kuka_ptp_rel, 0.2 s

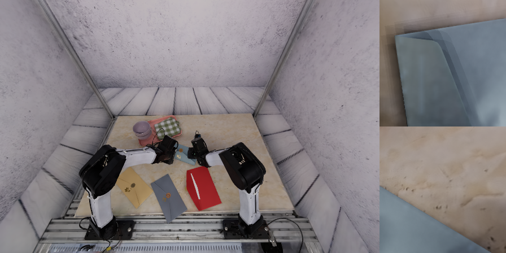R joints 31 115 55 14 0 31, 411 -68 16, 60 34 -72, 11 -93 -34, 0. L joints -36 114 65 -9 -7 -103, 386 52 25, 49 -20 -85, 79 -31 53, 44. Camera -61 -59 802, 66 0 -75, 0 -100 -1

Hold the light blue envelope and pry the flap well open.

R: PTP_REL {A1 0.16, A2 -0.08, A3 -0.21, A4 0.46, A5 0.25, A6 -0.02}
L: PTP_REL {A1 -0.20, A2 -0.80, A3 -2.54, A4 3.69, A5 -0.46, A6 0.01}
L: GRIP(42.1)
